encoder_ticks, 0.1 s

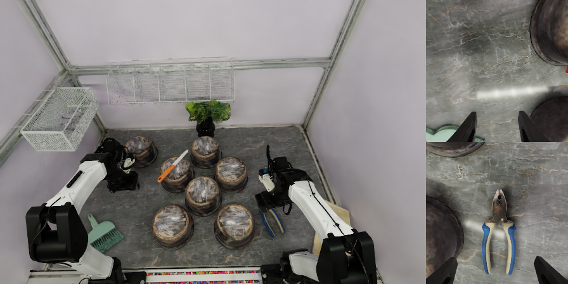R joints 6 71 51 -59 -4 -10, 228 -267 93, 18 9 -98, 28 -96 -4, 87. L joints -1 90 71 -60 5 3, 321 282 111, 17 -12 -98, -9 -99 10, 47. Camera -135 -46 893, 66 -1 -76, -5 -100 -2
2117,2855,2624,1377,2003,1935,87,2038,3076,2854,1370,2108,2086,47

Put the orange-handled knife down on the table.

2122,2839,2654,1340,2010,1939,87,1988,3063,2864,1441,2122,2124,48
